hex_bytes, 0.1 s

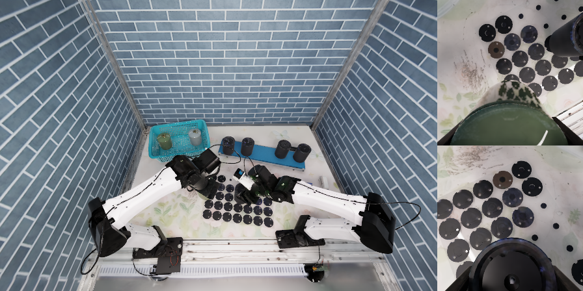R 108 766 352, -49 81 33, 57 0 82, 69. L -59 682 333, 16 95 27, 85 1 -53, 78. Camera 883, -1 78 63, 100 1 0

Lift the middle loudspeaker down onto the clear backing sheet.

7EB8008278008008005B080080080080080080042F
